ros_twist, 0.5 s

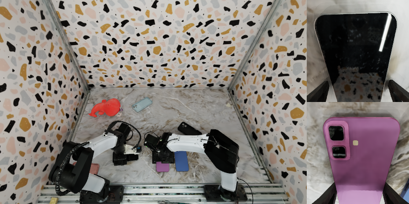R 159 1 16, 0 0 -100, 0 -100 0, 71. L 190 232 14, 1 0 -100, -99 -12 -1, 93. Camera -136 61 893, 64 -1 -77, -1 -100 1

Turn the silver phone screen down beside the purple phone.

right_twist: {linear: {x: 0.003, y: 0.004, z: 0.040}, angular: {x: 0.07, y: -0.04, z: 0.00}}
right_gripper: {position: 0.094}
left_twist: {linear: {x: 0.003, y: -0.001, z: 0.006}, angular: {x: 0.00, y: -0.01, z: -0.01}}
left_gripper: {position: 0.064}
